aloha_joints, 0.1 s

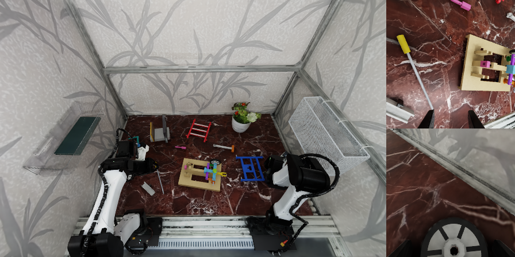R joints -13 105 19 51 27 18, 324 -456 13, 62 -60 -50, -71 -71 -1, 80. L joints 5 59 52 -60 27 -6, 227 249 171, 38 -42 -83, 1 -89 45, 33. Camera -119 46 888, 64 1 -77, 0 -100 -1
[0.085, 1.036, 0.901, -1.047, 0.468, -0.113, 0.36, -0.232, 1.831, 0.331, 0.888, 0.468, 0.319, 0.86]

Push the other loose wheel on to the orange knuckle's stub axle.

[0.085, 1.036, 0.901, -1.047, 0.468, -0.113, 0.37, -0.232, 1.831, 0.332, 0.886, 0.467, 0.316, 0.84]
